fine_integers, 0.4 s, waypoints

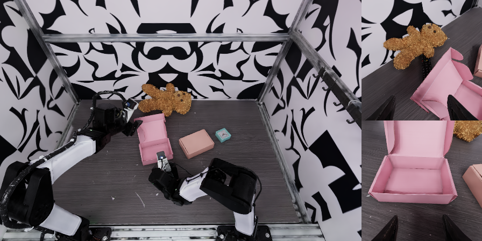R 284 17 55, 84 24 -49, 29 -96 3, 59. L 438 140 207, 76 -42 -49, -57 -79 -21, 70. Camera -120 -52 878, 63 -2 -78, -1 -100 1
28385,1653,5519,-25799,-3967,-15175,5942,43771,14023,20708,24282,-9469,15023,7021

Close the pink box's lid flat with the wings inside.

29802,3686,2249,-25615,-3159,-15829,6040,45586,11891,20413,22020,-14125,10311,7012
